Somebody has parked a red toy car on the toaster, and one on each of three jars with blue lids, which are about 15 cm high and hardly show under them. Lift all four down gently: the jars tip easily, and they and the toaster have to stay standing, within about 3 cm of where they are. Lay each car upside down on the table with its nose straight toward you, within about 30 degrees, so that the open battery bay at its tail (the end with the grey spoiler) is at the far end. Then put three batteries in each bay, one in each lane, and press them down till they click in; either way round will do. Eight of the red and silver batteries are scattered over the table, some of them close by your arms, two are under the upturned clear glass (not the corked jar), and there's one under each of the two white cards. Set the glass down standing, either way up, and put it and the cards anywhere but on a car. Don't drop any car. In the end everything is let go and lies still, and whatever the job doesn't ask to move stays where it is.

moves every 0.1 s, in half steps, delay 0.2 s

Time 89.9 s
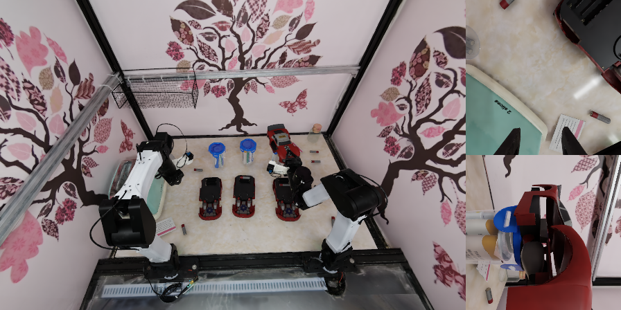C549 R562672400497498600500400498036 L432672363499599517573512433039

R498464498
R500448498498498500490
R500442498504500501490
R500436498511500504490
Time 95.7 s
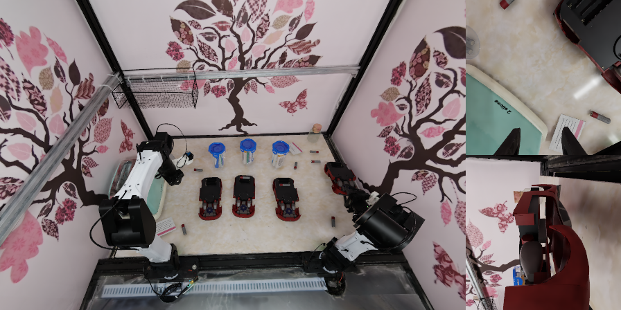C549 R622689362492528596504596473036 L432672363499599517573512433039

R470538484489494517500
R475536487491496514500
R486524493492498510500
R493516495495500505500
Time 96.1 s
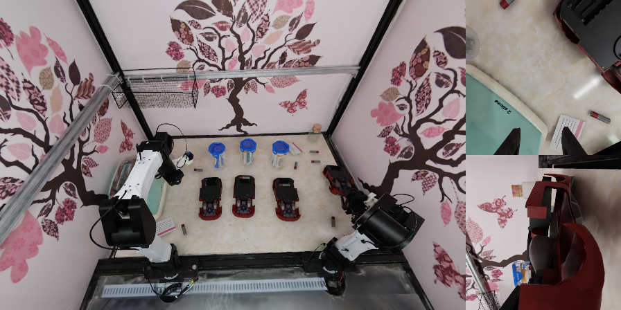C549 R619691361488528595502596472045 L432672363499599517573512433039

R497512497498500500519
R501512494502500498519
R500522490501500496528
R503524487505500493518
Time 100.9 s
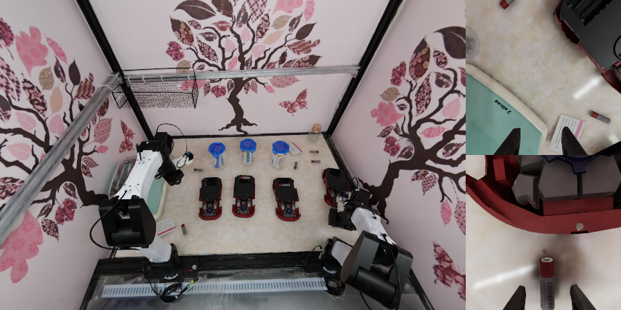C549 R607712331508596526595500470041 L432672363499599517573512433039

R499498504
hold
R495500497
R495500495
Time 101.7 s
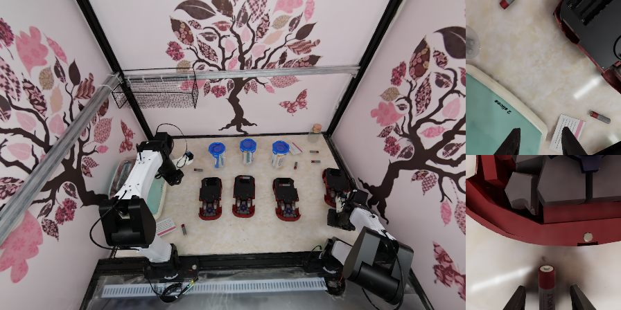C549 R607714331510596527596499470041 L432672363499599517573512433039

hold
hold
hold
hold
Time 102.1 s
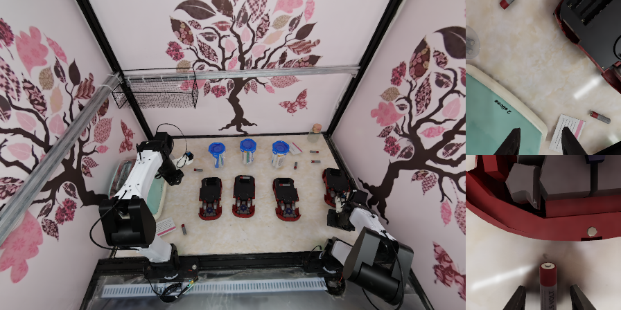C549 R607714331509596526595499470041 L432672363499599517573512433039

hold
R500498500500500500460
R500498500500500500460
R500498502500500500482
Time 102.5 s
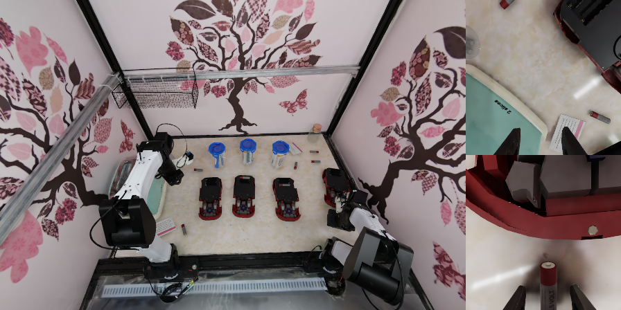C549 R607714331509596526595499470030 L432672363499599517573512433039

R500498502500500500488
R502498502500500500488
R502498502500500500488
R494478493498498500490
R486456483495494503490
R460436505496468501490
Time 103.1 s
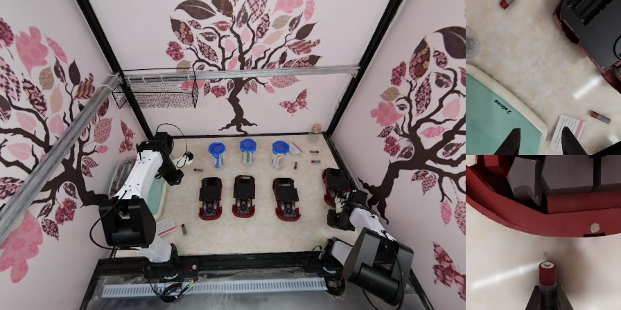C549 R606714330509596525595499470013 L432672363499599517573512433039

R436428527498444500490
R407432543496416501490
R394432550496404501490
R390436559498396502490
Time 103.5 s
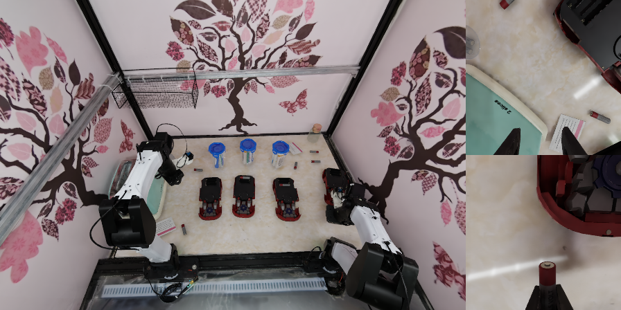C549 R600704334505596528599498488013 L432672363499599517573512433039

R390440566500392502490
R395450573500390502490
R397458580502388502490
R405474589502386502490
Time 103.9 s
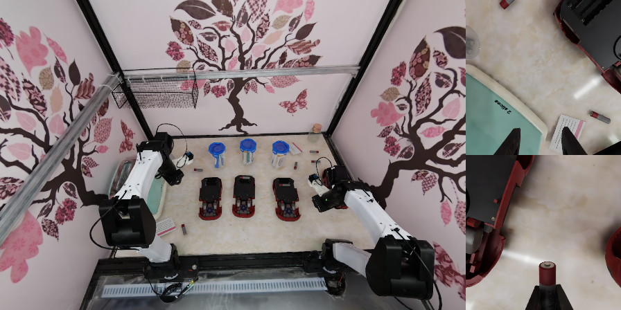C549 R584694344491596526592498540013 L432672363499599517573512433039

R410486594502384502490
R420500600500388502490
R425508603501390504490
R437512592501404504490
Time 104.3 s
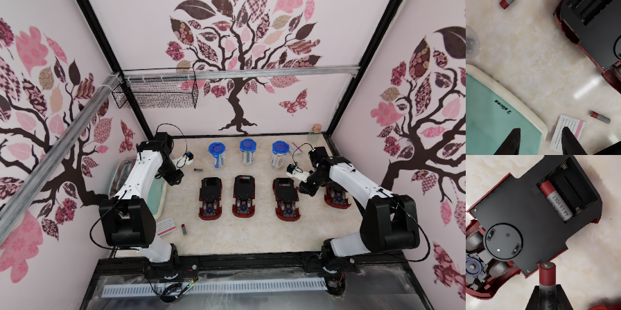C549 R570690360480597516558498582013 L432672363499599517573512433039

R445514576501418504490
R460520548499440504490
R470526529497458505490
R481532506495474505490
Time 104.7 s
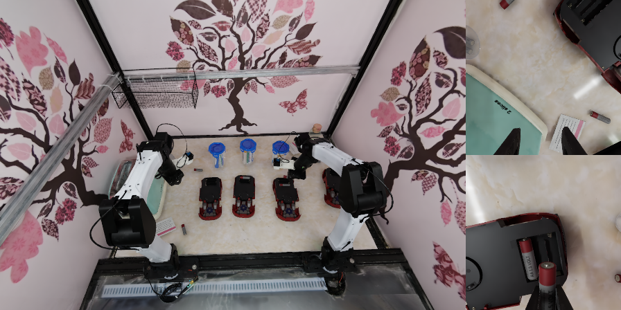C549 R562692379475597509518496598013 L432672363499599517573512433039

R487534497493484506490
R488524494495490505490
R488518494495492505490
R490516492495494505490
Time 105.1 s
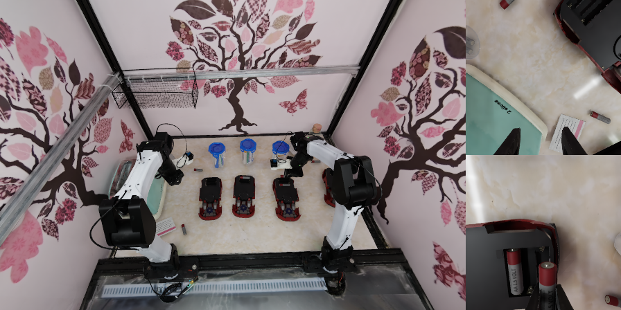C549 R560696381475597505506497600013 L432672363499599517573512433039

R490514490495494505490
R490514490495494505490
R492514490493494506490
R492514490495496505490
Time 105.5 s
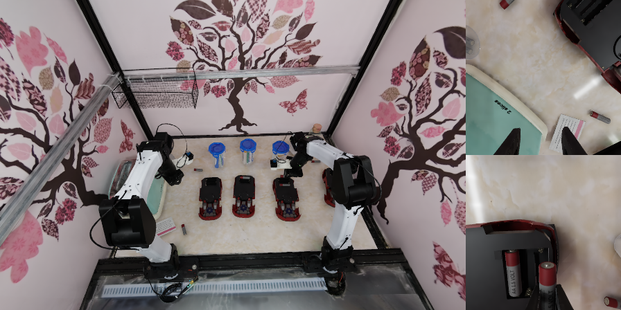C549 R560696382475597505505496600013 L432672363499599517573512433039

R494510491495496503490
R497504495
hold
hold
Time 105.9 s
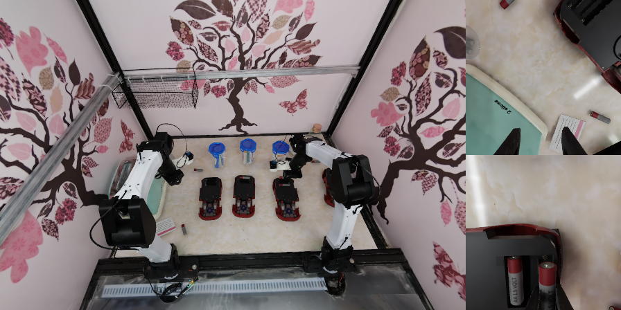C549 R559698381472596503503498600013 L432672363499599517573512433039

hold
hold
R502496500500502500490
R504496499
R504496499
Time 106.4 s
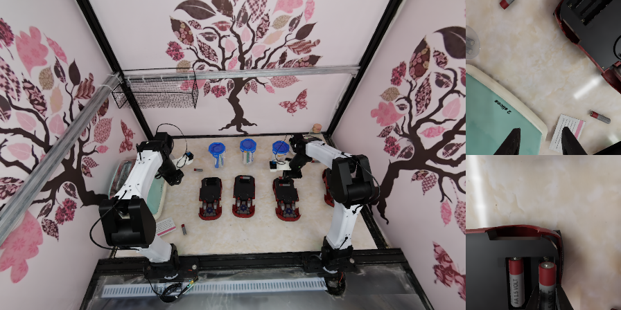C549 R559698381472596502503499600013 L432672363499599517573512433039

R504498499502504500490
R504498499
R504498499
R504496501
R504496501
R504496501
R505494503
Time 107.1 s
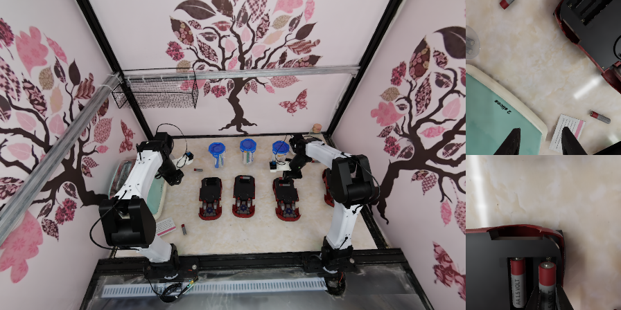C549 R559699380472596501503499600013 L432672363499599517573512433039

R503490505
R503490505
R501490504
R502494502
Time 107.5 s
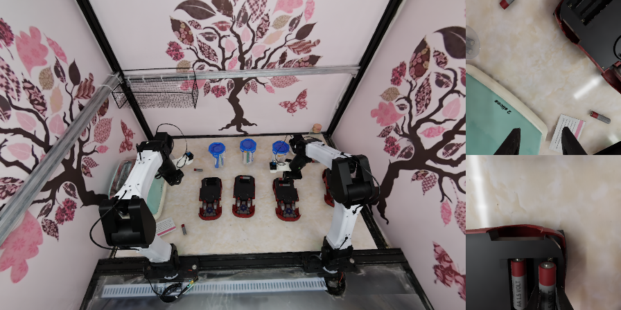C549 R559699380472596502503499600013 L432672363499599517573512433039

hold
hold
hold
hold
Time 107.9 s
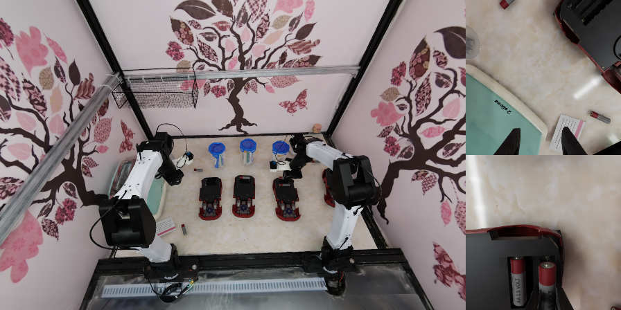C549 R559698380472596503504498600013 L432672363499599517573512433039

R502502502
R504502501
R504502501
R502502502
R502502502
R502502502
R502502502
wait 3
R502508502
R502512500
R502512500
R500512500
R500512498498500500514
R500512498498500500510
R501512496498500500508
R501512496
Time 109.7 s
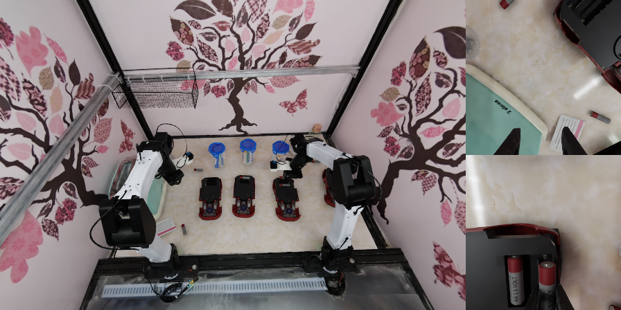C549 R559698381472596504504497600019 L432672363499599517573512433039

R501510496
R500508498
R497494497
R498484492496500499500
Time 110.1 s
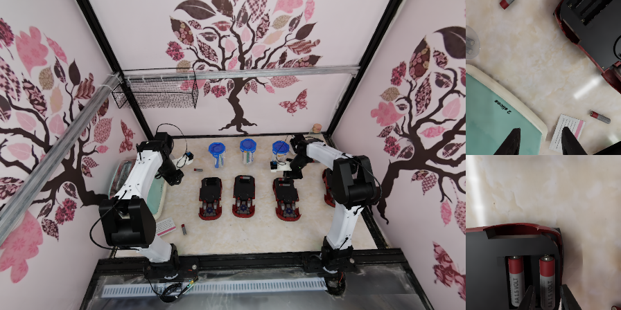C549 R559699381472596504505497600023 L432672363499599517573512433039

R493478495
R487474499498500500500
R487476505
R491482504
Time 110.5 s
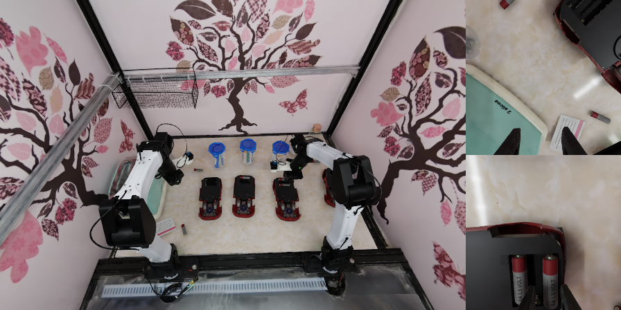C549 R559698380472596503505498600023 L432672363499599517573512433039

R493486504502500500477
R491486504502500500477
R491496506502500502492
R491502506
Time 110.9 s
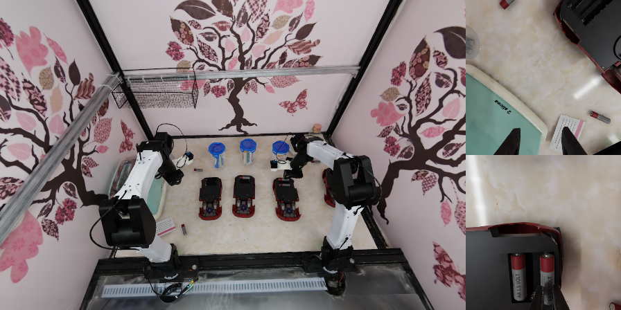C549 R559697381472596503505498600004 L432672363499599517573512433039

R491512506
R493522504502500502500
R497534495
R498540492
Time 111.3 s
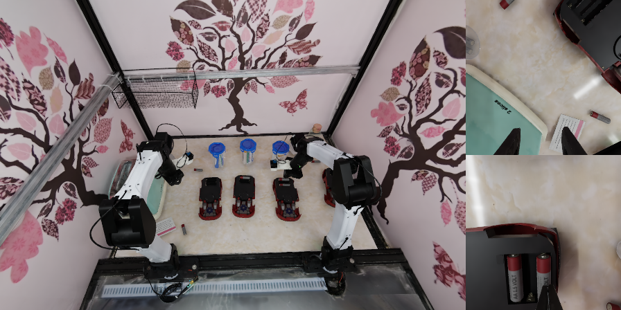C549 R559697381472596504505497600000 L432672363499599517573512433039

R501540487
R502540481496500499500
R501540477491500498500
R501540479489500496500
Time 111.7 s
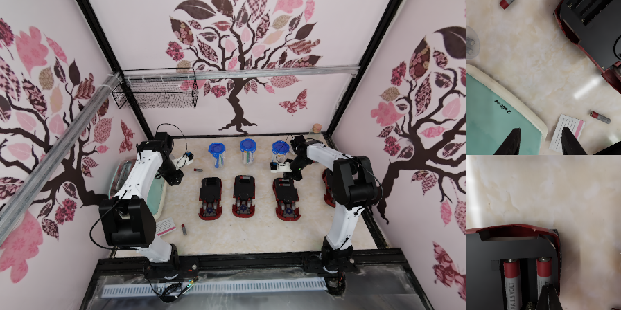C549 R559700381471595507505494600000 L432672363499599517573512433039

R503538479488500494500
R503538479488500494500
R503540479487500495500
R503538479487500495500
R503538479487500495500
R503540479487500495500
R504498483491500496500
R506458488496498499500
R530448497497498495514
R551442509500494492508
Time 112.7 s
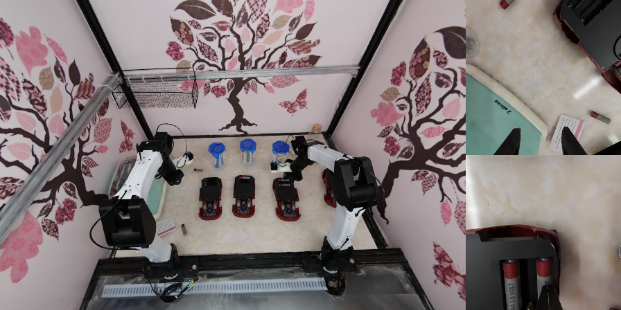C549 R559700381470595508505494600000 L432672363499599517573512433039

R596444526503496485515
R630452532501496479508
R645468545501496475517
R647488553496494474511
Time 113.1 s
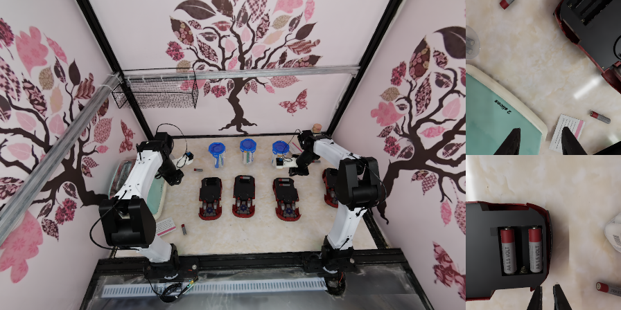C549 R568692384474596509505492600014 L432672363499599517573512433039

R635514564494494475512
R625530574494494475507
R609546582494496475507
R595554587495496477500
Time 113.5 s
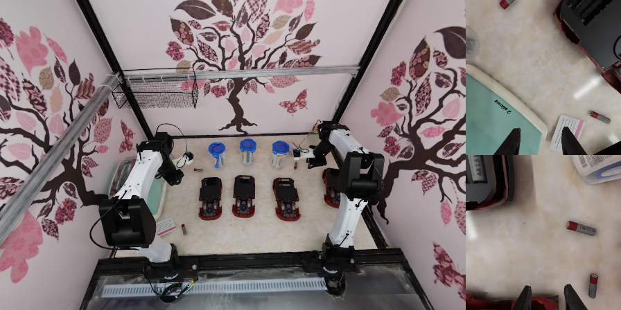C549 R592691396485598511507490599032 L432672363499599517573512433039

R578554581497496478500
R565550571498498482500
R548542551499498486500
R533536538500498490500
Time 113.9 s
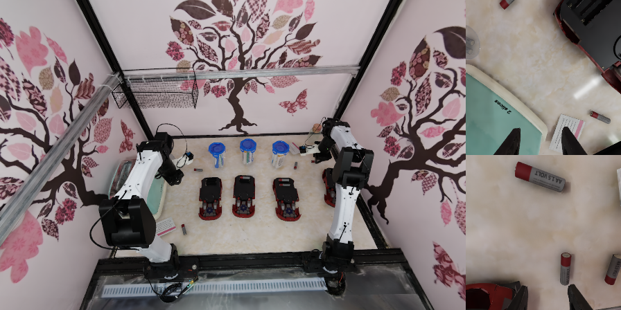C549 R607701412495599511505489599036 L432672363499599517573512433039

R519538520499498494500
R511540514
R508540508
R507538505499500496500
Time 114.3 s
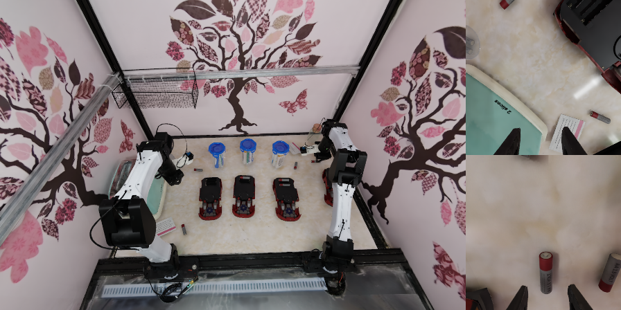C549 R612708418499599511505489599036 L432672363499599517573512433039

R504528501
R504518501
R504512501
R502510500
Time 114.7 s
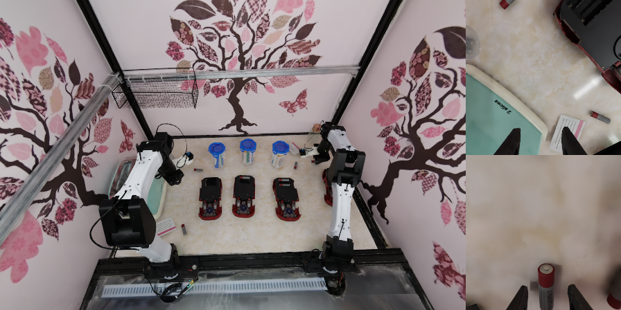C549 R613712419499599511504489599037 L432672363499599517573512433039

R502510500
R502510498
R502508498
R500504500
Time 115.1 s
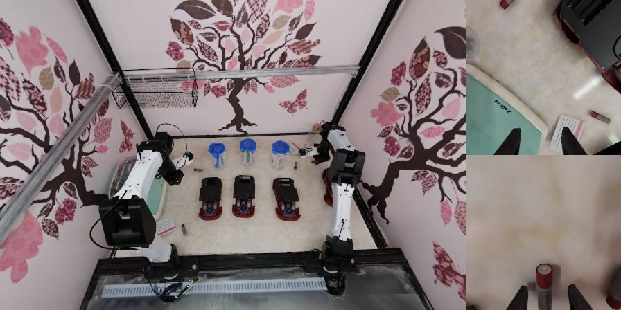C549 R613713419500599511504489599037 L432672363499599517573512433039

hold
hold
hold
hold
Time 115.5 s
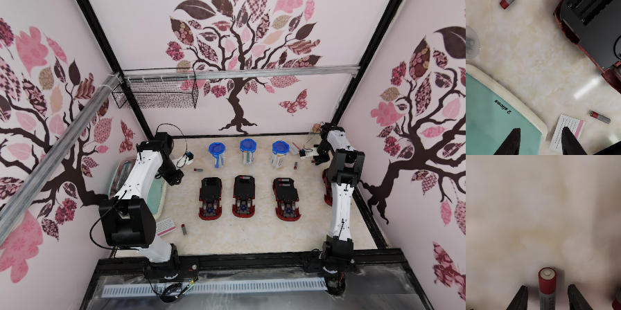C549 R613714419501599510504489599037 L432672363499599517573512433039

hold
hold
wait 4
R500500498498500500463
R500500498500500500463
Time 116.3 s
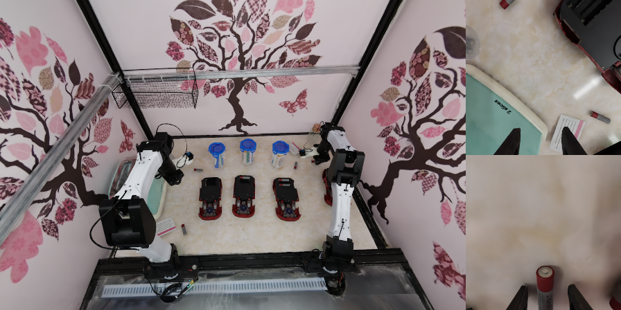C549 R613713419501599511504489599037 L432672363499599517573512433039

R500500498500500500484
R500500498500500500488
R500500498500500500488
R500500498500500500488
